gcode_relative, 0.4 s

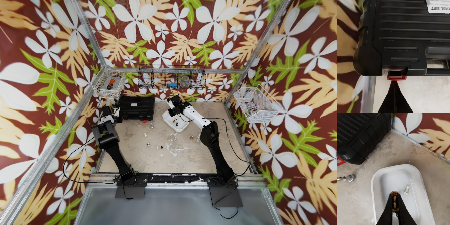R 508 37 128, 47 32 -82, 57 -82 0, 12. L 478 505 60, 60 -1 -80, 1 -100 2, 0. Camera -116 66 895, 63 -1 -78, 0 -100 1

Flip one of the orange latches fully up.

T1 G91 G1 X15.1 Y4.5 Z-48.3 A-0.3 B0.5 C-0.1 S0.2
T2 G91 G1 X7.3 Y0.6 Z-0.3
